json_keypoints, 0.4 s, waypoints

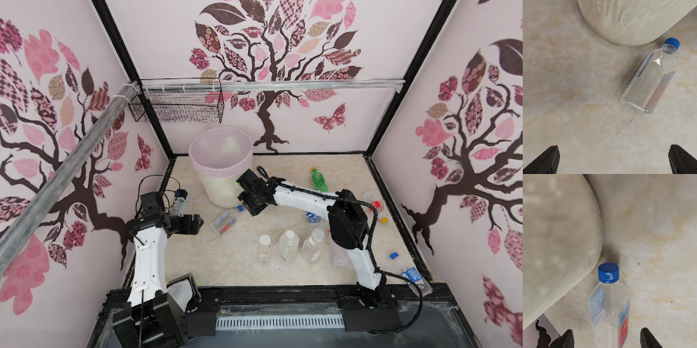R 331 116 120, 35 37 -86, -60 -62 -51, 49. L 235 321 159, 53 -23 -82, -18 -97 15, 83. Camera -153 53 868, 66 0 -75, -2 -100 -1
{"right": {"points": [289.2, 70.8, 223.1, 351.5, 136.9, 137.5, 310.3, 94.6, 102.4]}, "left": {"points": [171.4, 348.4, 257.3, 225.3, 271.2, 166.7, 243.7, 371.5, 151.0]}}

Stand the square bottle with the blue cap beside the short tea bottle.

{"right": {"points": [289.3, 70.7, 223.1, 351.5, 136.9, 137.5, 310.3, 94.6, 102.4]}, "left": {"points": [188.7, 355.2, 283.3, 259.7, 306.5, 184.9, 247.9, 409.8, 180.2]}}
